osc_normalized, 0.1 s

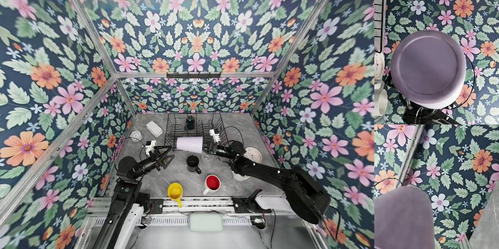R 257 -4 247, 26 96 8, 39 -3 -92, 5. L 193 143 291, 52 -86 -1, 2 1 100, 93. Camera -48 64 801, 63 0 -77, -1 -100 0

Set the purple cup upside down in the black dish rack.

[0.000, 0.000, 0.000, 0.000, 0.000, 0.000, 1.00, -0.003, -0.002, 0.003, 0.000, 0.000, 0.000, -0.98]
